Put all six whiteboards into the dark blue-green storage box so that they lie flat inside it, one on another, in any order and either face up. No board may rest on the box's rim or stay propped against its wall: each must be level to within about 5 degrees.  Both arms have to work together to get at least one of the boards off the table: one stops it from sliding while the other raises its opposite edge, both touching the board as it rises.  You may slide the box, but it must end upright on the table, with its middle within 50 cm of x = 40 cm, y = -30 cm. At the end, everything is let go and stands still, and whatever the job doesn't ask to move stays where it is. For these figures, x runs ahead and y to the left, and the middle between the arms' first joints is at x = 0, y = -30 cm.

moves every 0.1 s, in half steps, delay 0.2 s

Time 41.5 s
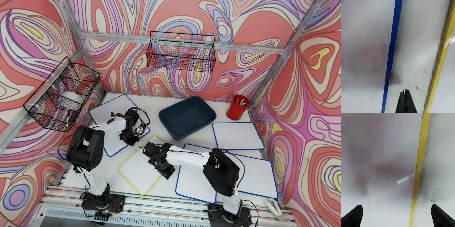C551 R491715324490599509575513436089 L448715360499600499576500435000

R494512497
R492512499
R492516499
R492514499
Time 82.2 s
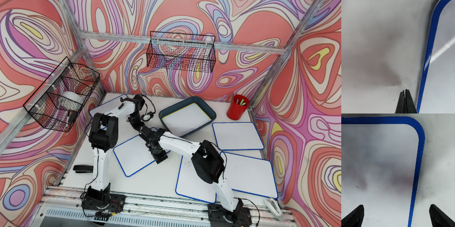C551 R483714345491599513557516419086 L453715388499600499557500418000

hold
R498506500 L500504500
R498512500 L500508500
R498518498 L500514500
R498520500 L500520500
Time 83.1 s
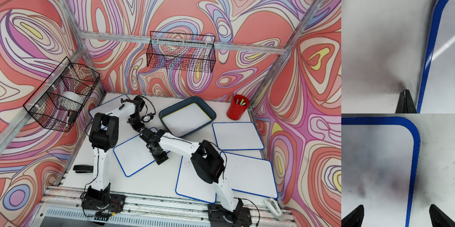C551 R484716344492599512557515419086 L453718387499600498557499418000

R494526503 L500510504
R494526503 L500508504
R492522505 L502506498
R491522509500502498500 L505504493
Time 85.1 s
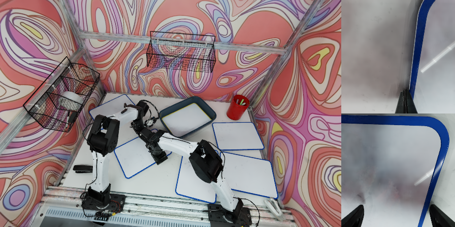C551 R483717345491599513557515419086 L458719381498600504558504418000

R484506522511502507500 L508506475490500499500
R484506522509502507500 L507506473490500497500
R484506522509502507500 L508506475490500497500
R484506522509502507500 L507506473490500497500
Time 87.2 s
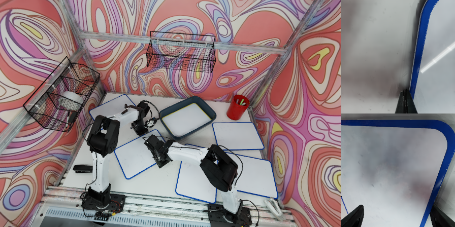C551 R484714344475590535552543426086 L459719381498600505558505419000

R490408519548504535500 L513522485490502497500
R490392519546504534495 L511522487490502497500
R488374521546502534495 L509524489490502497500
R479362530541502532489 L505526491490502497500
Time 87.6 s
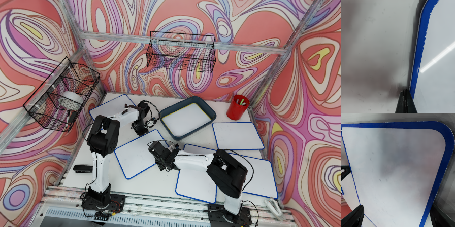C551 R485712343466580550546560435085 L459719380498600504558505419000

R479368532535502527492 L503526494490502497500
R479392534526500517486 L503526494492500497500
R478404536519500512489 L502526496492500497500
R476412539517500512484 L502526496492502497500
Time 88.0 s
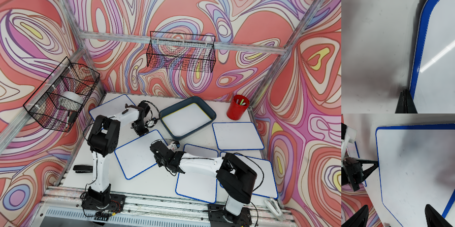C551 R483701346459569560539572443072 L459719380498600503558504419000

R482428536515500509489 L502526496492502497500
R493458527508500503482 L502526496492502497500
R500476524506500499488 L502526496492500497500
R508486515504500498478 L502526496492500497500
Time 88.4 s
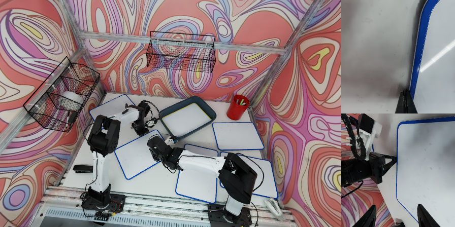C551 R477691349454563563535578448051 L459719380498600503558504419000

R511488509504500500484 L502524496492500497500
R512490503506500501473 L502522496492500497500
R514496499506500501481 L502520496494502497500
R514494499506500501482 L498516500494502497500
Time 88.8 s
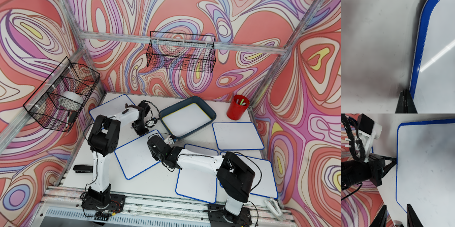C551 R477692350455564563536577447022 L459719380498600503558504419000

R510484501506500503493 L494514505494500497500
R507458505511500507500 L488504517494500497500
R508444503515500509500 L477496531494500499500
R512418499522500514500 L470480543
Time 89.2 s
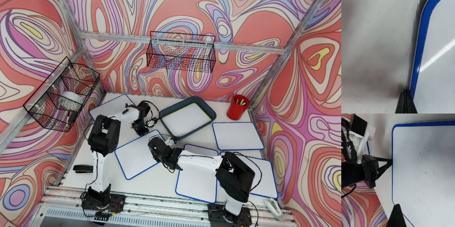C551 R479695350456565562537576447000 L460719380498600501558502419000

R514392499526500517500 L464464556
R510394499526500517500 L455452569518488502500
R504408502522500516500 L451442571531476505500
R504440502515500511500 L444444582539468508500
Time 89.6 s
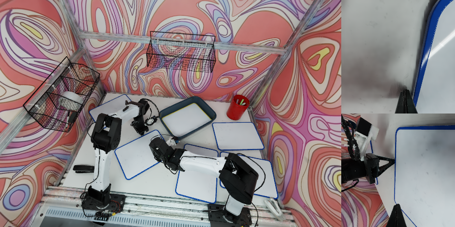C551 R480691349455561565535579450000 L459718382500600495558496419000

R506460499511500505500 L440434603547462509500
R506462499511500505500 L442432602547466509500
R517434504513500507500 L435428613551466509500
R525406509515500509500 L434424621553464509500
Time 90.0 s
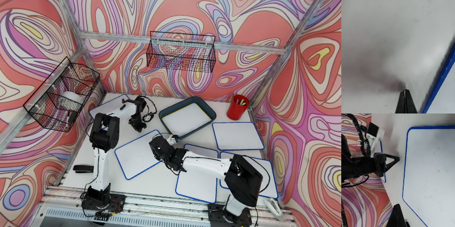C551 R480686350453557567532582453000 L454717387499600500567501426000

R527402513513500511500 L438426617551468509500
R544418522511502507500 L436428617551466509500
R562436534509502505500 L433438611549466511500
R575444541506502503500 L429442610547466511500
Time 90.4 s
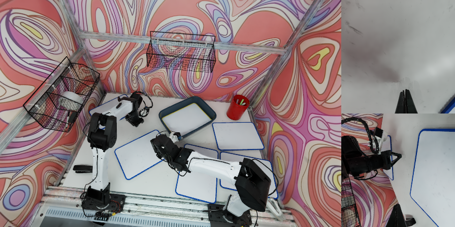C551 R483675350451550571529586459000 L448713397496599512577511437000

R557460524 L438448597543472512500
R556474520504494502500 L434452597543470512500
R560488520502492502500 L430458598541470512500
R573490527504492502500 L422460602543466512500
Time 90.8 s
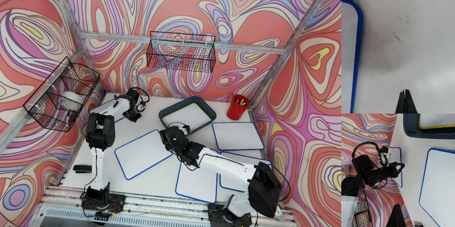C551 R493667357453546575525589461000 L444711405493597523583518448000

R557480524505494506500 L429460594539470512500
R551472523509492507500 L425460592539470512500
R551474525509490509500 L423458594541468512500
R566480531511492509500 L418456601546466513500
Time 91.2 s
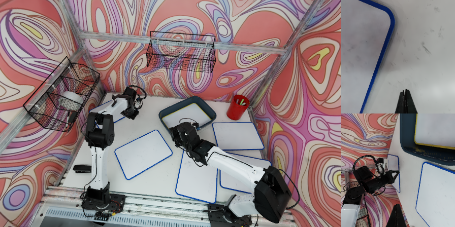C551 R505668361454547576525589461000 L438711411488595529588524458000

R551478527511492509500 L423456590541468512500
R547476523511490509500 L419454589542468514500
R549474525513488509500 L417452589544466514500
R562476532513490511500 L407450594546464513500
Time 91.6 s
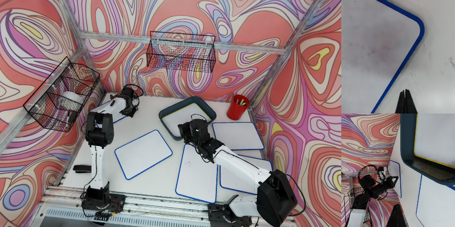C551 R515668366455545577523589462000 L433711417484592535591528469000

R549476525513492509500 L416452583541468512500
R545476524513490509500 L412450583542468514500
R547476525515488509500 L408450582544466514500
R562480532515490509500 L402448586548462515500
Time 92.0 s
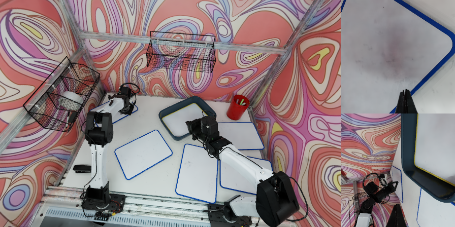C551 R526669372455542578521591463000 L427712423479589540593531481000

R549484527513492507500 L409448578544466514500
R543490526513488507500 L405448574544466514500
R545498532511488507500 L403444574546464513500
R558504538511488507500 L396444579548462515500
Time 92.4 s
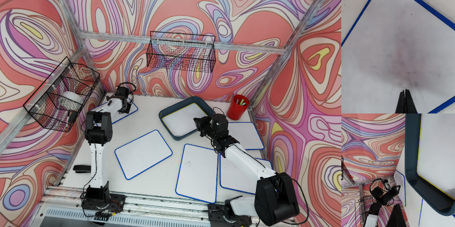C551 R537667377454537581518593468000 L419713429472585545594534495000

R545502532509490505500 L407444570544466516500
R539498530513488507500 L400446568542466516500
R542492536515488507500 L396444567542466516500
R549490543517488506500 L389444570544466514500
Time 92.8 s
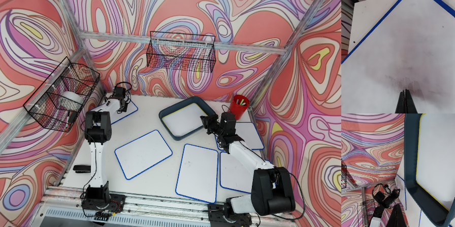C551 R547670383453535581516594468000 L412714433465580549593536508000

R552494553517492508500 L386446566540470514500
R538484560521490508500 L392446561533476513500
R515472545523490506500 L398446561529482513500
R503464528521490504500 L403446558527486513500
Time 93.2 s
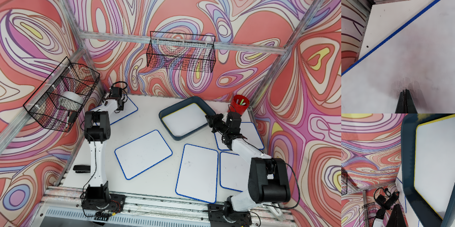C551 R556675390452533582512594470000 L402716439460576551592535518000

R495460513516492502500 L415448551524488514500
R497462508514492503500 L424452546521490512500
R499468508512494503500 L430454543519492512500
R499468508510494503500 L434456539517492512500
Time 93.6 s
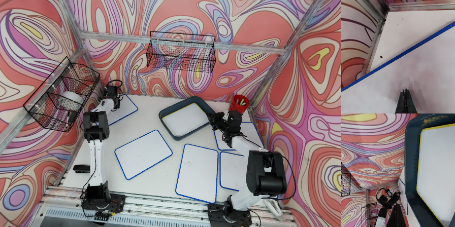C551 R557675392451529582512596473000 L396715443458574553591535522000

R501474508508496501500 L431458535515492513500
R500484504506496501500 L431460533515492513500
R500498500 L431460531515492513500
R500506498 L433460531515492513500
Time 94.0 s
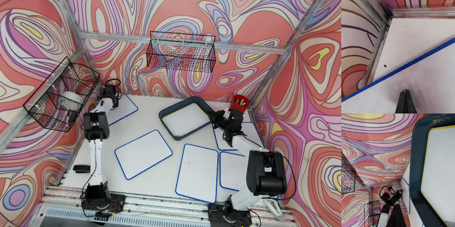C551 R557670393449524582512597479000 L392716447459573554591535523000

R500510500 L435458531515490513500
R502510500 L435458533515490513500
R502510500 L440456526515492513500
R502506498 L444462520515492513500
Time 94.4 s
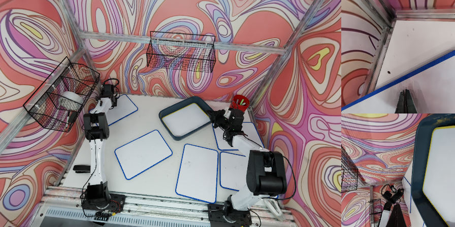C551 R556670393448523582512597480000 L390716448458573554591535523000

R500504498 L447468515513492513500
R500504498 L449474515515490513500
R500504498 L449478517515490513500
R500504498 L449478517515490513500
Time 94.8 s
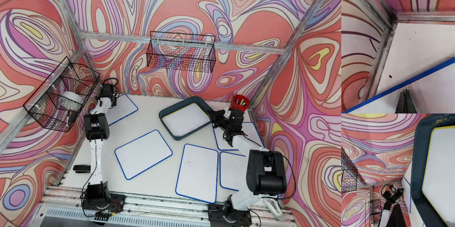C551 R557670393448523582512597479000 L389717449459573554591535522000

R500504498 L449474517515490513500
R500504498 L449476515515490513500
R500504498 L449476515515490513500
R500504498 L449476515515490511500
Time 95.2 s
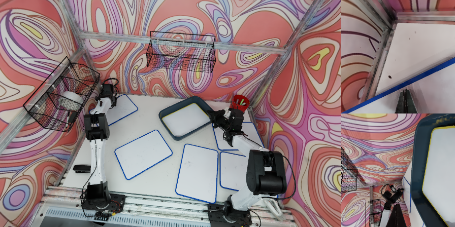C551 R557670393448523582512597479000 L389717450459573555591535523000

R500504498 L451476513513490511500
R500504498 L453476511511490511500
L465476510511492509500
L481476510509496507500
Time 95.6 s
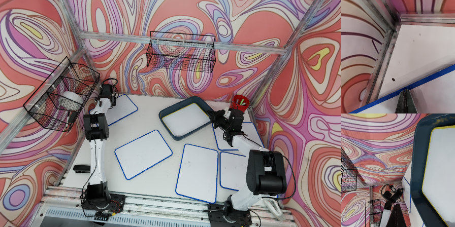C551 R557671393448524582512597479000 L386717450457571555590535525000

L495478511507498505500
L503484510
L505486508
L507490505
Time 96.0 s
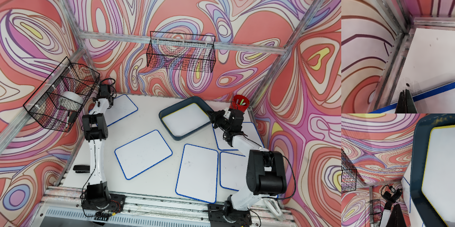C551 R557671393448524582511597479000 L382716451452568556588538529000

L506496501
L504498500
hold
R474506487487500493516 L520494484490510499500
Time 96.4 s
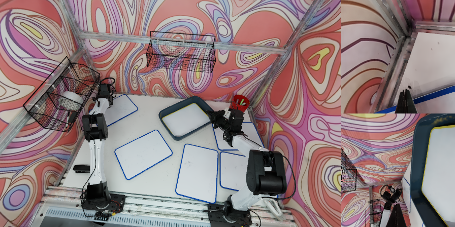C551 R557671393448524582511597479000 L381714451452567557588538529000

R451514475476500486516 L539488468480518498500
R428512465472500483529 L548486461476522496500
R416498464476500480517 L555468464481522496500
R421488470480504482509 L555462468485520495500
R450486481486506485500 L544462475489516495500
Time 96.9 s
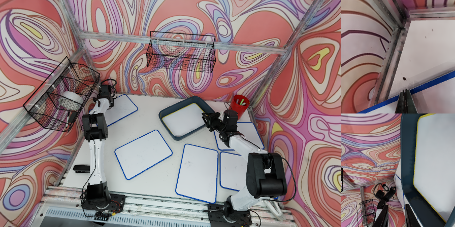C551 R548676389448537577517593467027 L384717448454571553589541522000

R454490481486508485517 L538458478491514495500
R450492479484508486517 L538456476494514497500
R431486477482508486509 L541454472492514497500
R444480482487506491500 L538452478496512496500
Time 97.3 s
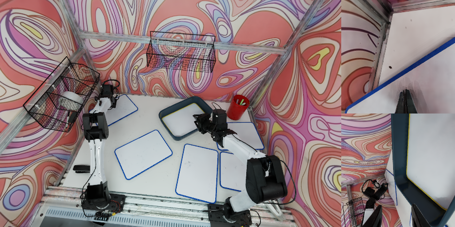C551 R537678384451549572525587458043 L390717445458575551590541513000

R450484481485508489516 L540450482495514494500
R449496477481510488516 L542456476493514495500
R437502472478510486509 L543460469491516495500
R443504478481508490500 L537462472493514495500
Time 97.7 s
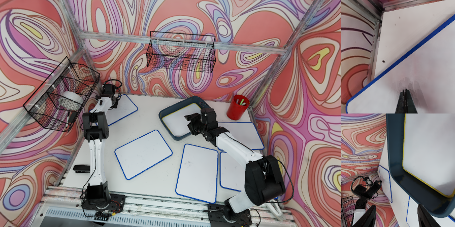C551 R525677379455558568532581451063 L394715443461578550591541506000

R451518475479510488517 L540458476493514495500
R453526471474510485517 L540458476493514495500
R442522466474510485509 L543458469491516495500
R449516469481508488500 L537458472494514497500
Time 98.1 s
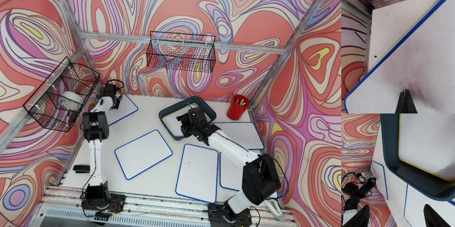C551 R515677375457565563536576446075 L398715440464580548591541500000

R454520466478510486509 L551458465491518495500
R458524462476512484509 L562456455487522495500
R445526457476510482506 L573456446483526494500
R456522462480508486500 L562456455485522493500
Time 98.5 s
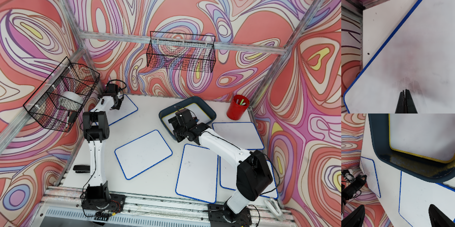C551 R505680369462574556541568439086 L403713437467582547591540493000

R461528458478510486500 L561458452485522493500
R463532456478510484500 L561464444483524494500
R455534450476510482500 L568466433479526494500
R461528456480508484500 L557466444483522494500
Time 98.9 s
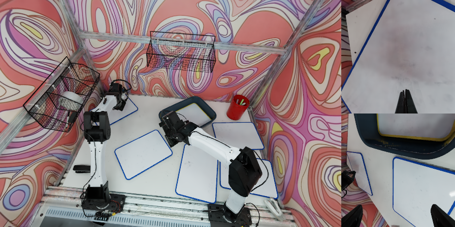C551 R496683363466581548545559433089 L412711432473586544590539480000

R467532451478508484500 L558464442485524493500
R473536449478510482500 L558466436483524494500
R466540441476510480500 L561468423479526494500
R473536449480508482500 L552466440483522494500
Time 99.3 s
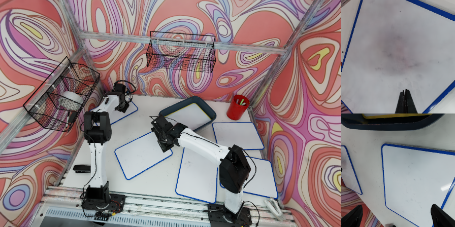C551 R487688355472588539548548427089 L420710425478590538587536466000

R478542444480508482500 L554468434483524492500
R482544444478510480500 L553472428481524492500
R476550438476508480500 L556472416477526492500
R481542448480508482500 L549470431483522494500
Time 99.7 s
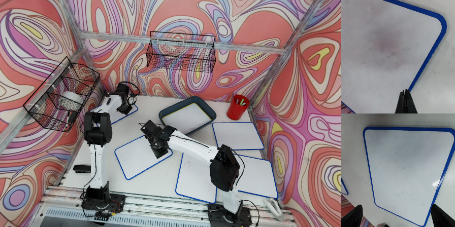C551 R481693347477592531551539423089 L427708419482592534584533456000

R491548449478506480500 L551470424481524492500
R495550450474508481500 L551474412479526492500
R493550452474506481500 L551474408477526492500
R500554460478506484500 L554474400475528492500
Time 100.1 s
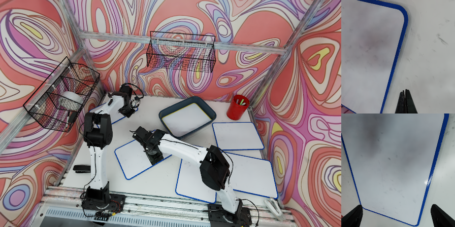C551 R476700340485596522552527419089 L434707410487595527578527443000

R507552469485504487500 L556474396475530491500
R510544479489504491500 L550478394475528491500
R511546485493504493500 L545482391473528491500
R509550487493504493500 L541484389473528491500
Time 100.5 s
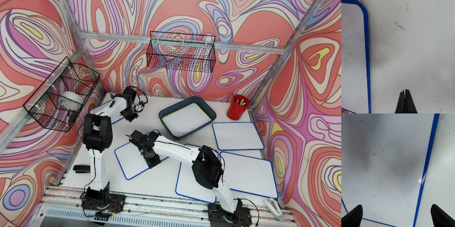C551 R475706337488598516553520418089 L441706400491597520570521432000

R507548489493504493500 L537486390473526491500
R505538489495504494500 L531496394471526491500
R505528489495504494500 L526502405473524491500
R507522489495504494500 L520506418475520491500
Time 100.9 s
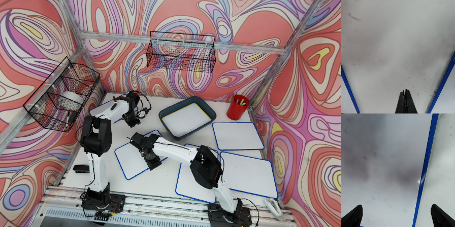C551 R475710336489598516553519417089 L447706388494599511561512422000

R507516489495502494500 L511512435481514492500
R507516487495502492500 L509510453487508491500
R509516487493502493500 L508510463491504493500
R509516487493502493500 L509508471493502493500
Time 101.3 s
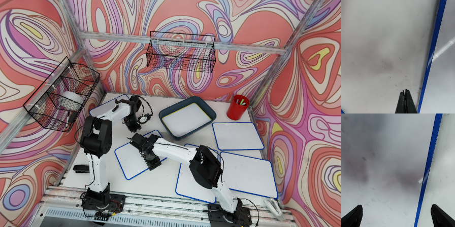C551 R475711336489598516552520417089 L448711380496600501554504416000

R507512489495502494500 L507508473495502492500
R505504493 L507508473493502493500
R502498496 L507510471493502493500
L507510473493502495500
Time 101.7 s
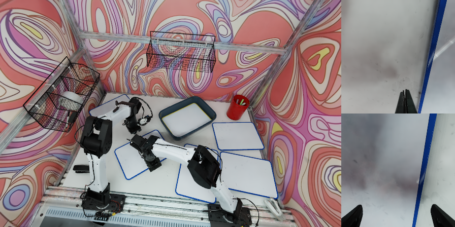C551 R476714335491599514552517416089 L449713380496600502554504416000

L507512471491502495500
R498496502 L507508473491502495500
R498496502 L507504471491502495500
R498496502 L505504469489502495500
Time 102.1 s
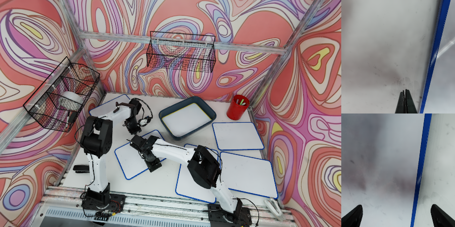C551 R476714335492599513552516416089 L449715380497600503553504416000

R498496502 L505504467489500495500
R498496502 L504504465487500495500
R498496502 L504504465487500495500
R498496502 L505500471489500495500
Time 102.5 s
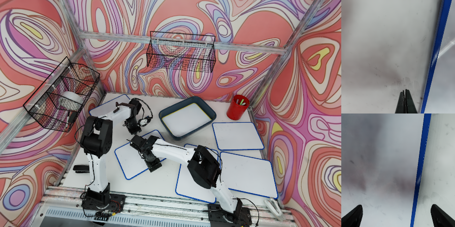C551 R476714335492599513552516416089 L449715380497600504553504416000

R498496502 L504496478494500497500
R498496502 L503494488
R498496502 L501492494
R498496502 L502488500
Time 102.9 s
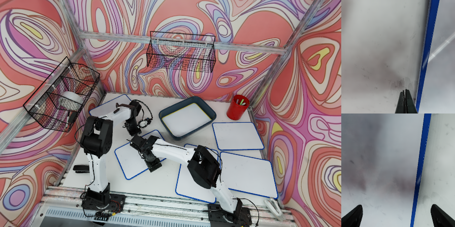C551 R476714335492599513552516416089 L449717377499600499553500415000

R498496502 L500488502
R498498502 L500492502
hold
hold
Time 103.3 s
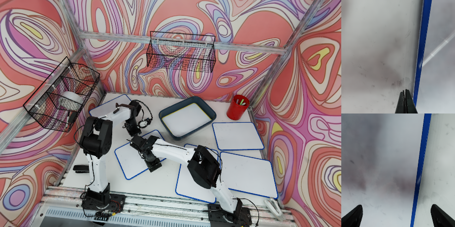C551 R476714335492599513552516416089 L450715377500600499553500415000

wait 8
R500506500 L500506502
R500512500 L500512502
R500518500 L500518502
R502524500 L500522502
R506530497 L498522502
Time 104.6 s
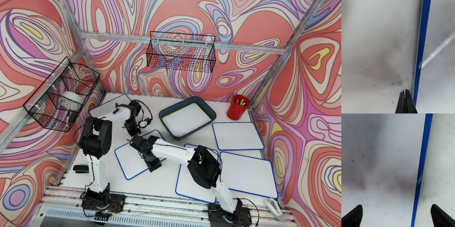C551 R476714335491599514552516416089 L450716376500600500553500415000

R508536495 L498524504
R510538495 L498524502
R508540495 L498524502
R510540495 L498524500
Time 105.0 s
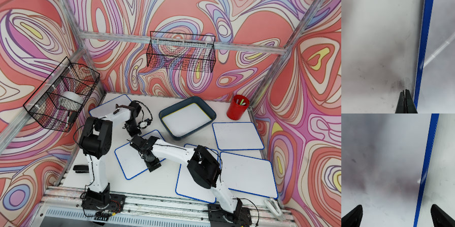C551 R475714335490598515552518416089 L450717377500600501553501415000

R509540493497500494500 L498522500
R510538497497500494500 L502520496
R508534499495500492500 L503518490
R510534499495500492500 L508516481
